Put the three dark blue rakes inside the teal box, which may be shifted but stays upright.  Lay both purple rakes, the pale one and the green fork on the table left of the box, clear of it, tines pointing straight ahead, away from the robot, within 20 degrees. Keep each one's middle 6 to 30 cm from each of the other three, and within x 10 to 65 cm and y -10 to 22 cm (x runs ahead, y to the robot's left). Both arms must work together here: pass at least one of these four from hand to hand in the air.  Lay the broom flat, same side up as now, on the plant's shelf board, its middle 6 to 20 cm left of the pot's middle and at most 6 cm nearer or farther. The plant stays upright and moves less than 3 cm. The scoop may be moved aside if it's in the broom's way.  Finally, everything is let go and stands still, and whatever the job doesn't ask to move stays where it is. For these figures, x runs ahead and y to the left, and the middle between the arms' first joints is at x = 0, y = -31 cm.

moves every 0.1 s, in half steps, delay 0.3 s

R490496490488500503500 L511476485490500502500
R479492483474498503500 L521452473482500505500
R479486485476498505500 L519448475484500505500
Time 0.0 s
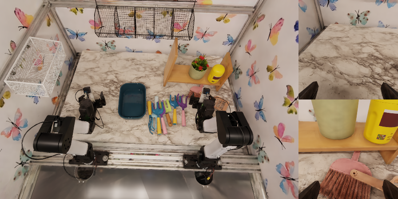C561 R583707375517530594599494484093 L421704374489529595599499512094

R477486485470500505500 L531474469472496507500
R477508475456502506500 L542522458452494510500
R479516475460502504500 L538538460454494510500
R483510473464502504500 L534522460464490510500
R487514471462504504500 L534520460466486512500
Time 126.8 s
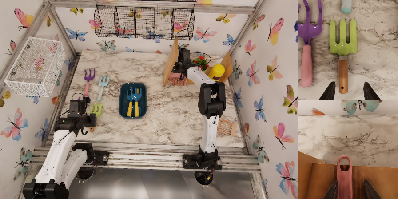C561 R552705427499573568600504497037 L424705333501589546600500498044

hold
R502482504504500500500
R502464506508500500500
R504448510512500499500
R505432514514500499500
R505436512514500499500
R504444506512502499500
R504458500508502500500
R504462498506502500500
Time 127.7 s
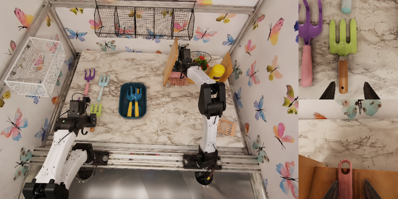C561 R552704428499572569600504498037 L424705333501589546600500498044

R504462498506502502500
R504462498506502502500
R504464498506500500500
R504472498
R504488498
R502504498
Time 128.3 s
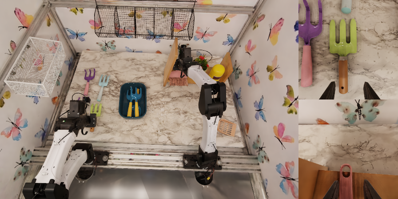C561 R552699430498569572600504498037 L424705333501589546600500498044

R502512498
R502512498
R500512498
R500512498
R500510498
R500510498
R500510498
R500510498
R500510498
R499506482
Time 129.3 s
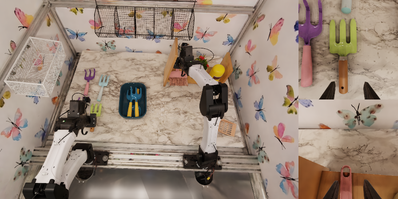C561 R553695429498568573600504499037 L424705333501589546600500498044

R498504466
R495500444
R493474438506502502500
R489452434512502503500
R483446433514500505500
R479456427514500505500
R481468423512500505500
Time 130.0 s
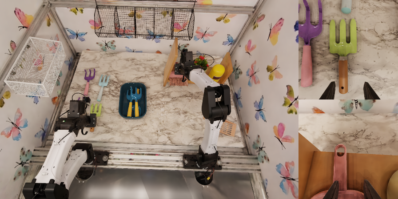C561 R555701419500573568600502498037 L424705333501589546600500498044

R484476445510502504500
R484476445508502504500
R483476441510502504500
R485482437508502504500
R487480431508502504500
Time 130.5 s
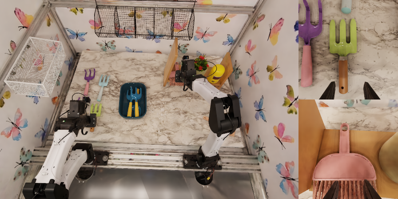C561 R553696404500571570600502499037 L424705333501589546600500498044

R489478430508502506500
R491484432506502504500
R497486430506502504500
R505490428504502502500
R509496426
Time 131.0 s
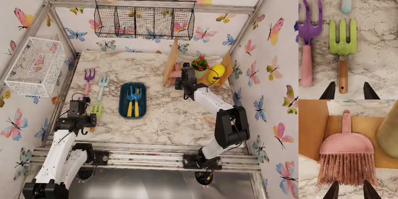C561 R552695390499570571600502499037 L424705333501589546600500498044

R506494450
R508498460498502500500
R510506462
R514510455494502498500
R514508459
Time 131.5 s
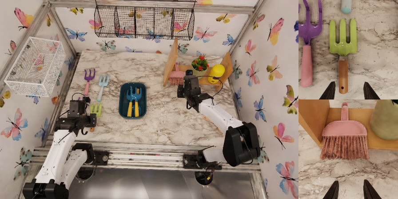C561 R553692378499568573600502499037 L424705333501589546600500498044

R513504467
R511506471
R509508474496502498500
R509508474
R511508475
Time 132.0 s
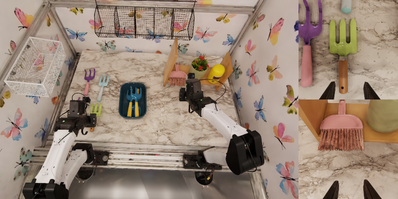C561 R555692372500569572600501498037 L424705333501589546600500498044

R511508475
R507508482
R503506488
R504508492
R504508494
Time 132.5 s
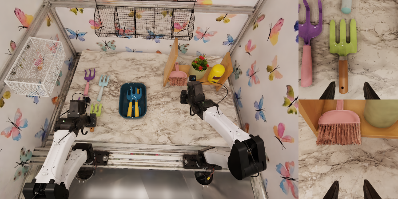C561 R557692368501570572600501498037 L424705333501589546600500498044

R504508494
R504506494
R504506494
R502502496
hold
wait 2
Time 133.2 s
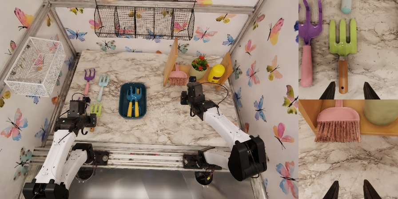C561 R557693367501570571600501498037 L424705333501589546600500498044

hold
hold
hold
hold
hold
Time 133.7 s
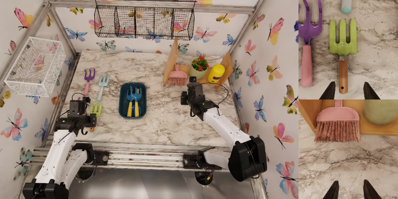C561 R557693367501570571600500498038 L424705333501589546600500498044

hold
hold
hold
hold
hold
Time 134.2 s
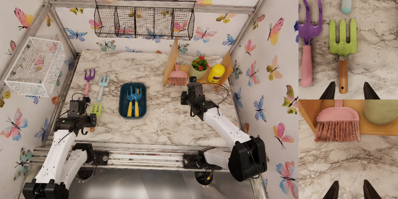C561 R557693367501570571600501498038 L424705333501589546600500498044

hold
hold
hold
hold
hold
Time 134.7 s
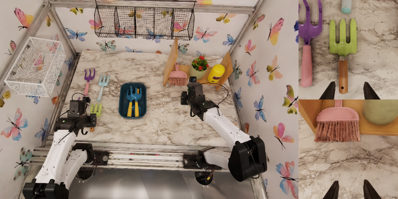C561 R557693367501570571600501498038 L424705333501589546600500498044

done
